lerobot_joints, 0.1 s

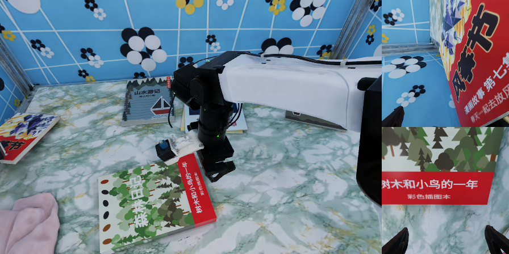R joints 38 121 98 -67 -4 -65, 316 -44 73, -3 7 -100, 98 22 -1, 93. L joints 42 111 49 33 32 105, 412 550 81, 90 10 -42, -41 -6 -91, 93. Camera 21 3 542, 65 -2 -76, -7 -100 -3
{"right_j1.pos": 37.9, "right_j2.pos": 120.6, "right_j3.pos": 98.3, "right_j4.pos": -66.6, "right_j5.pos": -4.4, "right_j6.pos": -65.3, "right_grip.pos": 100, "left_j1.pos": 41.9, "left_j2.pos": 110.9, "left_j3.pos": 49.5, "left_j4.pos": 32.9, "left_j5.pos": 32.0, "left_j6.pos": 104.7, "left_grip.pos": 100}

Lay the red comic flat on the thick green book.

{"right_j1.pos": 37.9, "right_j2.pos": 120.6, "right_j3.pos": 98.3, "right_j4.pos": -66.6, "right_j5.pos": -4.4, "right_j6.pos": -65.3, "right_grip.pos": 100, "left_j1.pos": 41.7, "left_j2.pos": 110.4, "left_j3.pos": 49.5, "left_j4.pos": 33.4, "left_j5.pos": 32.0, "left_j6.pos": 104.6, "left_grip.pos": 100}
